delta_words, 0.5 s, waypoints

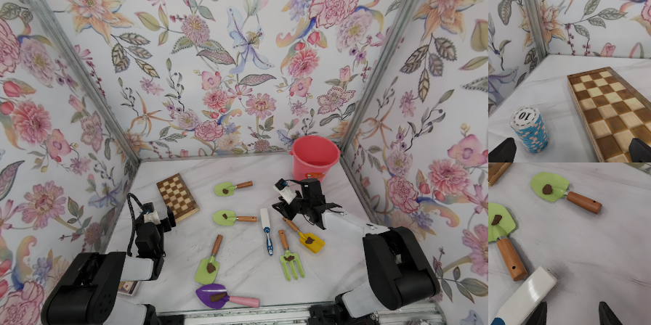R 116 725 440, -60 62 51, 65 2 76, 43. L -378 720 406, -33 21 92, 94 9 32, 94. Camera 822, -2 73 68, 100 3 0

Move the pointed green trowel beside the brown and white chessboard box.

R left 115 down 5 near 21 tipnear 5 ccw 36 tipright 12 close 2
